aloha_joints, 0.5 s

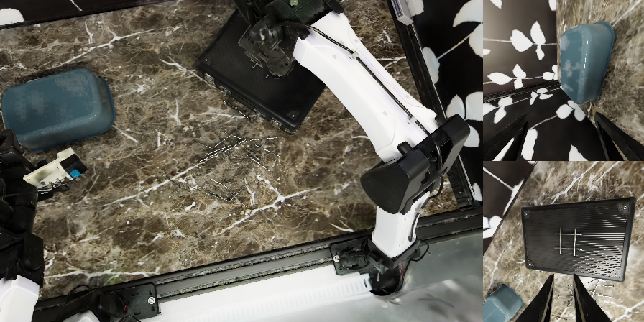R joints 25 120 121 -72 11 72, 444 -131 172, 35 -6 -94, -71 -67 -22, 27. L joints 15 61 28 7 7 95, 341 371 155, 89 10 -45, -44 -4 -90, 92. Camera 126 -9 747, 19 -5 -98, -20 -98 1
[0.268, 1.068, 0.488, 0.127, 0.127, 1.650, 1.00, 0.434, 2.102, 2.105, -1.262, 0.198, 1.249, 0.30]

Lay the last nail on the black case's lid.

done
